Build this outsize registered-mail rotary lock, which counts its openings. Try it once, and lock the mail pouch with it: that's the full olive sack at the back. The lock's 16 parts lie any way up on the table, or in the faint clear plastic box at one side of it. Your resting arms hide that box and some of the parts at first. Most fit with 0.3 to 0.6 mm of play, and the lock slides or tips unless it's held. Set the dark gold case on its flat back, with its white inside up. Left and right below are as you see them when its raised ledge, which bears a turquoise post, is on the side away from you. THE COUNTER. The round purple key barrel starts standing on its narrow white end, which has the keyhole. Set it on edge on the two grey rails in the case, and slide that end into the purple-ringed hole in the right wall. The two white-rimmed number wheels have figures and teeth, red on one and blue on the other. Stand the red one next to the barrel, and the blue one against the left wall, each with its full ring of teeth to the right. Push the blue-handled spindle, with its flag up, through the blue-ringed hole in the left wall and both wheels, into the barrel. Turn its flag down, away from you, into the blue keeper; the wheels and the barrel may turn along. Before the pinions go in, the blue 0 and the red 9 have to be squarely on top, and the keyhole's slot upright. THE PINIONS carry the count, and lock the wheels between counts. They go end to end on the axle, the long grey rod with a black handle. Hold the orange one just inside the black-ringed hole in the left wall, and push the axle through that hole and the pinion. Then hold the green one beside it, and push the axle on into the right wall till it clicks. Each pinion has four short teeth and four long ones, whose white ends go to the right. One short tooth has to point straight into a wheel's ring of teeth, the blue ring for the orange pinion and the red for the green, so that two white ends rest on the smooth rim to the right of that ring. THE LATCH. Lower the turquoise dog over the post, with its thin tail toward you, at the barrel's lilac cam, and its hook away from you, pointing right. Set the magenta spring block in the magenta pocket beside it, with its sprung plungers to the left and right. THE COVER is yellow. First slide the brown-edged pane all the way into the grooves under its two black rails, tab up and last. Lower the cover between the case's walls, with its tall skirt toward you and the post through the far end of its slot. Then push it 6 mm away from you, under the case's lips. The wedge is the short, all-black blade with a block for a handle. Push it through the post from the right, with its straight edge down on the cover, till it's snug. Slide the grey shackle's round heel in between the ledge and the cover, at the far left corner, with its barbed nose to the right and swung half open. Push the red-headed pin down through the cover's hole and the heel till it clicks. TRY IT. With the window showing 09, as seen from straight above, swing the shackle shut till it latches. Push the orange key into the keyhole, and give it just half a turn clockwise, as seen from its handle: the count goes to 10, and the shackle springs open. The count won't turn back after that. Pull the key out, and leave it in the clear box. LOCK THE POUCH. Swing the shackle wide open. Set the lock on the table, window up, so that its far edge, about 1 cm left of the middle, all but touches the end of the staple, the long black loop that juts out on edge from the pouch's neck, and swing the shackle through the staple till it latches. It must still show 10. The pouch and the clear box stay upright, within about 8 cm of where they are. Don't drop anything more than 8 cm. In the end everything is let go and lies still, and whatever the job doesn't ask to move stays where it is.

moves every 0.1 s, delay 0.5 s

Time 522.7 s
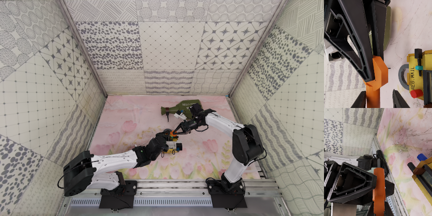C551 R515677340410532469523593529010 L509678341547538580507589454034

hold
L499500500500500500466
L499500500501500500466
L499500500500500501486
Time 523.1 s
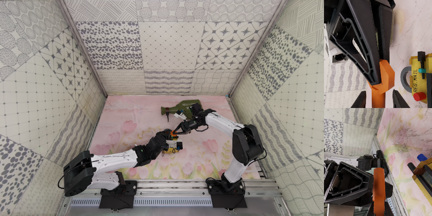C551 R515677340410532469523593529010 L509678342548537579508588454034

L499501499500500501487
L500501499500500501487
hold
hold
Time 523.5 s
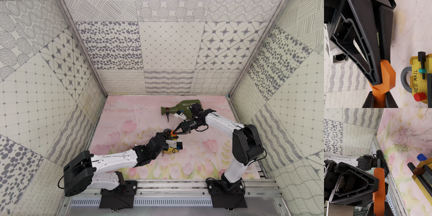C551 R515677340410532469523593529010 L509677342548537580508588454014

hold
hold
R500500500500500500516
R500500500500500500516
R500500500500500500513
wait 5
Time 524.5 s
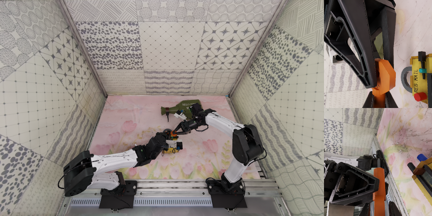C551 R515677340410532469523593529024 L509677342548537580507589454014

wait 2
R506498502 L499499501501500500490
R511496505 L499498502
R518494507501500500500 L500498502
R522496508501501499500 L500498501
R523500506
R517504502
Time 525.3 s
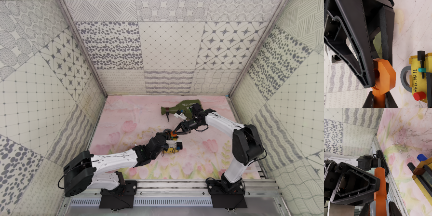C551 R515676340410532469523593529024 L509678342548537579507589454014

R509508498504497500500 L499502500
R503511496510496501500 L499502500
R501511496517496502500 L499502500
R502511496521497502500 L499502500
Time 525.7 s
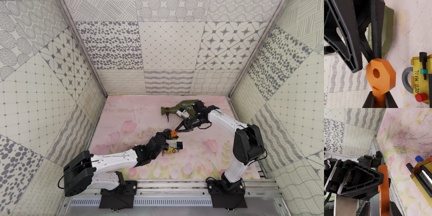C551 R520672343410533472523591535024 L510677342548536580508589455014

R502508498525498503531 L499502500
R501506500527498503531
R499507501527498503515
R499508502527498503500
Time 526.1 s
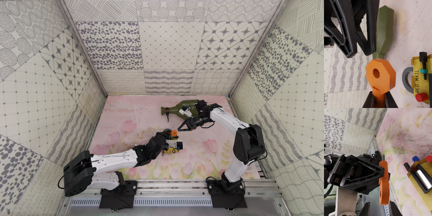C551 R522672343410534472520588542024 L510677342548536580507589455014

R499509502527498503500
R499508503527498503500
R498508503527499503500
R498507504528499503500
